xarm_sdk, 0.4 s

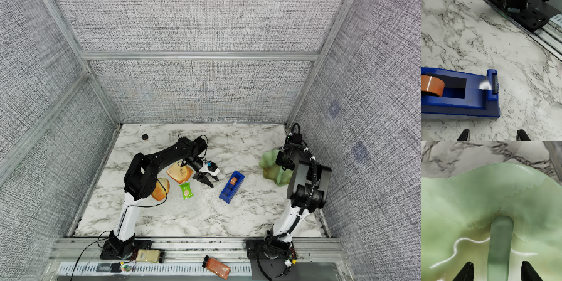R 395 -452 50, 32 -16 -93, -45 -89 0, 39. L 262 -66 105, -52 -67 -53, -80 60 2, 38. Camera -125 -50 885, 64 0 -77, 0 -100 0
right.set_servo_cartesian([395.2, -452.1, 50.1, 180.0, -20.9, -26.7])
right.set_gripper_position(355)
left.set_servo_cartesian([261.6, -66.3, 104.5, 177.8, -57.8, -125.3])
left.set_gripper_position(344)

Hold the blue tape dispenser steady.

right.set_servo_cartesian([392.4, -446.5, 95.2, 180.1, -20.0, -26.7])
right.set_gripper_position(364)
left.set_servo_cartesian([248.1, -89.1, 85.3, 177.6, -57.7, -125.3])
left.set_gripper_position(346)
